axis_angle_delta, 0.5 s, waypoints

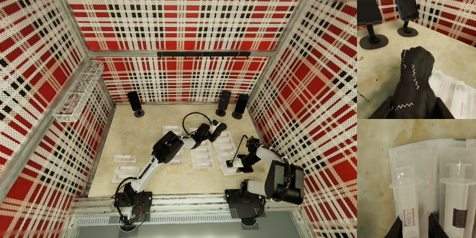R 149 -307 17, -3 25 -97, 100 7 -2, 31. L 405 -222 55, 49 -81 -32, -84 -54 9, 52. Camera -156 80 910, 62 -3 -78, -3 -100 2

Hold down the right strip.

right rotation: -0.34 0.08 -0.94 0.2; gripper: 2.5
left position: -0.1 1.2 2.8; rotation: 0.79 -0.60 -0.11 1.2; gripper: 4.9
